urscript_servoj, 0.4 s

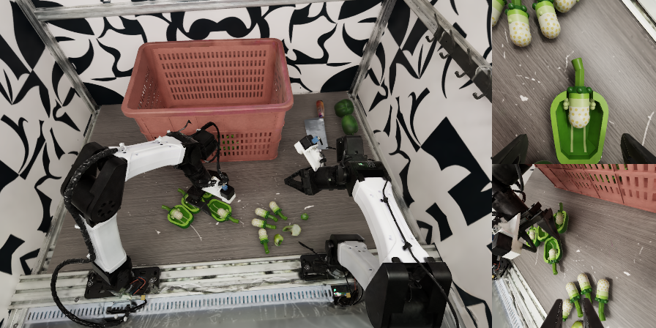R joints -3 51 39 -50 -49 -15, 203 -189 180, 35 73 -58, 53 -67 -52, 19. L joints -37 109 73 -54 27 90, 211 33 66, -31 -36 -88, -78 62 2, 84. Camera -186 -45 841, 57 -3 -82, -7 -100 -2
servoj([-0.0587, 0.8954, 0.6850, -0.8785, -0.8610, -0.2669]) # right
rq_move(204) # right
servoj([-0.6477, 1.8964, 1.2773, -0.9364, 0.4779, 1.5706]) # left
rq_move(26) # left

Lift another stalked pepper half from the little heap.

rq_move(205) # right
servoj([-0.6642, 1.8966, 1.1974, -0.8408, 0.4908, 1.5679]) # left
